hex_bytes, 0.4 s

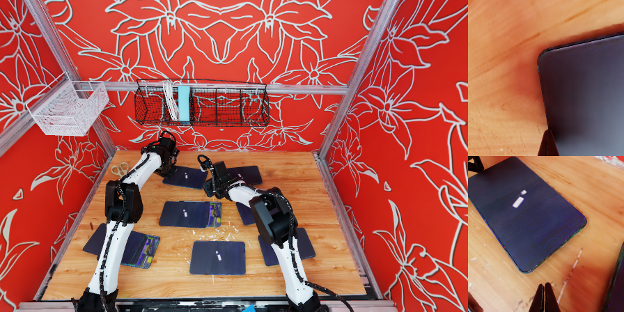R -97 815 615, -47 69 55, 77 1 63, 0. L -317 837 691, -20 92 34, 89 32 -33, 0. Camera 860, 2 71 70, 100 -3 0

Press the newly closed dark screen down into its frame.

7FE8177FD7FF7FB801FFFA1592B598663A5761CFFF
